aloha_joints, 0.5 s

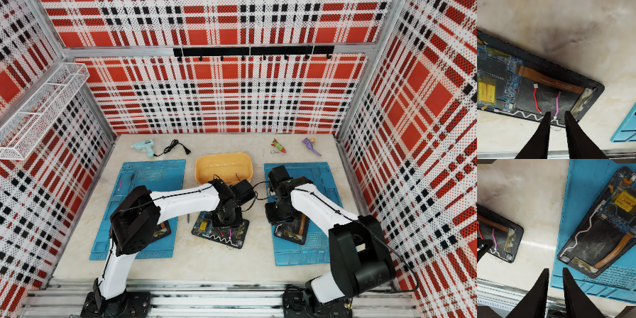R joints 19 84 54 -52 -5 9, 251 -200 81, 10 12 -99, 19 -98 -10, 19. L joints -55 122 91 -56 0 -60, 245 -36 38, 3 -4 -100, 10 -99 5, 20. Camera -135 -86 873, 65 2 -76, 1 -100 -2
[-0.953, 2.134, 1.596, -0.970, 0.000, -1.055, 0.23, 0.340, 1.475, 0.939, -0.902, -0.081, 0.150, 0.22]

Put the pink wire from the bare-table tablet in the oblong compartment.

[-0.952, 2.187, 1.622, -0.984, -0.002, -1.062, 0.24, 0.340, 1.475, 0.939, -0.902, -0.081, 0.150, 0.24]
